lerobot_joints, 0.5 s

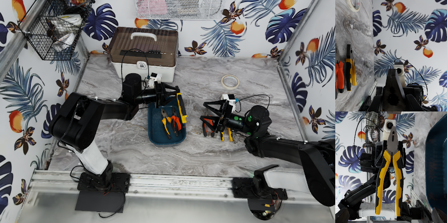R joints 21 70 12 57 -48 90, 233 -82 191, 35 94 -1, -1 0 -100, 92. L joints -21 94 39 45 52 -83, 324 30 187, 27 -96 -11, 4 -10 99, 24. Camera -183 35 834, 54 3 -84, 4 -100 -1
{"right_j1.pos": 21.2, "right_j2.pos": 70.0, "right_j3.pos": 12.1, "right_j4.pos": 57.2, "right_j5.pos": -48.5, "right_j6.pos": 89.7, "right_grip.pos": 98, "left_j1.pos": -21.3, "left_j2.pos": 93.7, "left_j3.pos": 39.1, "left_j4.pos": 44.9, "left_j5.pos": 52.0, "left_j6.pos": -82.6, "left_grip.pos": 26}

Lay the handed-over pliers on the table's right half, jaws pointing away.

{"right_j1.pos": 21.2, "right_j2.pos": 70.0, "right_j3.pos": 12.1, "right_j4.pos": 56.7, "right_j5.pos": -48.4, "right_j6.pos": 89.3, "right_grip.pos": 99, "left_j1.pos": -21.3, "left_j2.pos": 93.7, "left_j3.pos": 39.2, "left_j4.pos": 44.9, "left_j5.pos": 51.5, "left_j6.pos": -82.4, "left_grip.pos": 0}
